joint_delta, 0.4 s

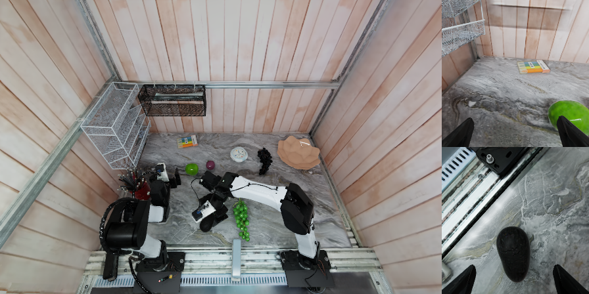R joints 59 116 93 -55 -27 -67, 156 103 100, -30 39 -87, 78 63 1, 85. L joints 0 88 16 62 -6 -3, 380 321 119, 98 9 -20, 10 -99 4, 94. Camera -118 47 909, 64 0 -77, -1 -100 -1

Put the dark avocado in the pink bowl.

R509520529461500480499
